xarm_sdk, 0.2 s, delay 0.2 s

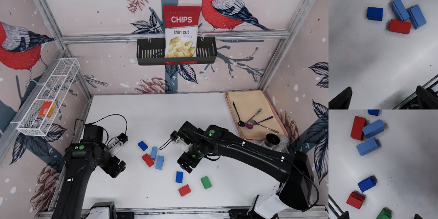R 209 -38 151, 18 19 -97, 76 -65 1, 90. L 197 276 164, 28 -21 -94, -65 -76 -3, 90. Camera -121 61 885, 64 0 -77, -2 -100 -2
right.set_servo_cartesian([209.4, -37.7, 151.2, 179.3, -14.9, 49.8])
right.set_gripper_position(850)
left.set_servo_cartesian([196.7, 275.5, 163.5, -178.2, -20.3, -41.3])
left.set_gripper_position(850)

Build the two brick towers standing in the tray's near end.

right.set_servo_cartesian([242.4, 58.9, 91.7, 180.0, -9.5, 74.9])
left.set_servo_cartesian([188.2, 316.3, 129.7, -180.4, -19.4, -51.4])
